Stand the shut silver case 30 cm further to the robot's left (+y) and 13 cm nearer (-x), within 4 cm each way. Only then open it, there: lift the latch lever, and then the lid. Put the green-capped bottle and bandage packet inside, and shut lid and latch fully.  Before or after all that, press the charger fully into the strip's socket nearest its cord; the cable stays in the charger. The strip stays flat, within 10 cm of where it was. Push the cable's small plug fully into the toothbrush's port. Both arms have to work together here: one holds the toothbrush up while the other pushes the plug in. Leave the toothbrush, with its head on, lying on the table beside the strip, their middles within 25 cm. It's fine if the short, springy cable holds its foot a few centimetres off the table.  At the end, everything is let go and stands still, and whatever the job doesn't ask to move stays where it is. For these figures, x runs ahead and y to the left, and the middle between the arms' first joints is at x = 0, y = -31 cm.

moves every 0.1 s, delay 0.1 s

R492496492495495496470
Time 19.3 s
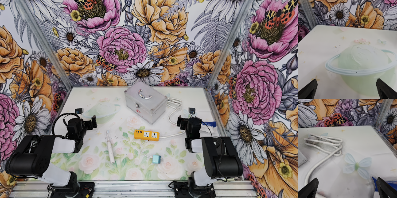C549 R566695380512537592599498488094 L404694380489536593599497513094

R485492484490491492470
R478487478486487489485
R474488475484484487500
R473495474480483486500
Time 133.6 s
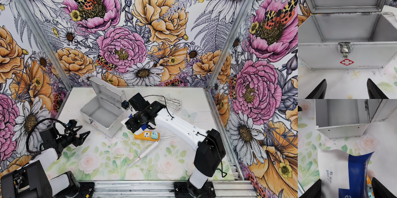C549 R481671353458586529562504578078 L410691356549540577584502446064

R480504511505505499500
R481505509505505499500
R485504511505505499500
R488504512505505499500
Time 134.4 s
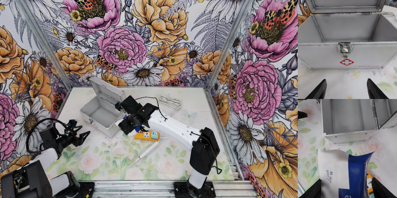C549 R473671351458585530563504577078 L410691356549540577584502446064

R491504513504504499500
R495505513504504499500
R497505514504504499500
R497505514504504499500
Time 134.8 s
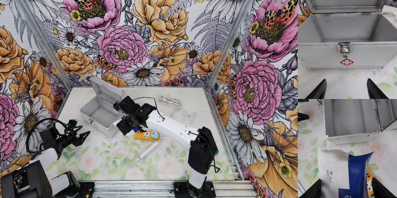C549 R471671351458585530563504577078 L410691356549540577584502446064

R497505513504504499500
R497505513505504499500
R498504512504503499500
R498502508503502499500
R499501504
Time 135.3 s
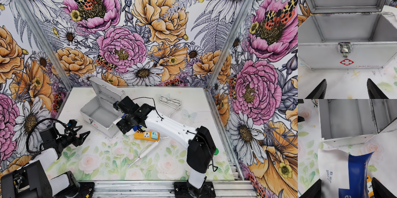C549 R471672353459585534565501576078 L410691356549540577584502446064

R500499502
R499498500
hold
hold
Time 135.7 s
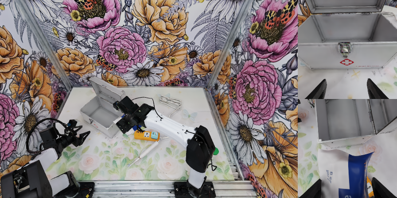C549 R471672355460585535566500575078 L410691356549540577584502446064

hold
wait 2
R489501509501498502500
R477502518502497503500
R473502521502497504500
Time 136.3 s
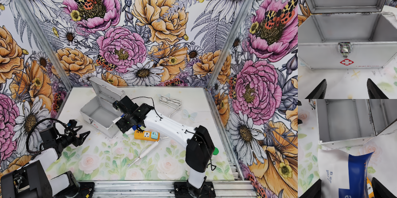C549 R470672355460584536566500575078 L410691356549540577584502446064

R470503524503496504500
R469502524503495505500
R470499523504494505500
R469500523504494505500
